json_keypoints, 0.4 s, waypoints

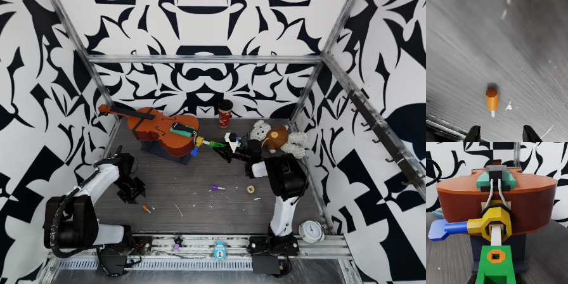R 399 -65 170, 36 93 -1, 93 -36 -2, 24. L 179 280 66, -12 -18 -98, 76 -65 3, 32. Camera -137 -39 897, 61 -1 -79, 0 -100 1
{"right": {"points": [356.7, -177.1, 170.7, 378.7, -57.1, 170.4, 420.2, -72.9, 169.5]}, "left": {"points": [193.9, 301.6, 183.5, 198.8, 263.1, 67.0, 159.6, 296.5, 65.7]}}

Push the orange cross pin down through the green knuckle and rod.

{"right": {"points": [355.3, -175.3, 171.5, 388.7, -59.6, 170.8, 407.4, -66.7, 170.5]}, "left": {"points": [188.8, 302.3, 174.6, 191.2, 262.8, 58.4, 151.4, 295.7, 57.9]}}
